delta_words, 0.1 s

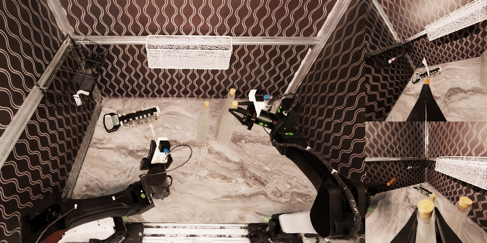R 196 557 501, -88 3 48, 48 -1 88, 29. L -107 626 383, -22 -1 97, 91 37 21, 2. Camera 892, 0 79 62, 100 0 0

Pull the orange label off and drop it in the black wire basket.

R right 65 down 15 away 6 tipnear 2 close 29 L left 52 up 35 away 31 tipnear 8 ccw 4 tipleft 18 close 2
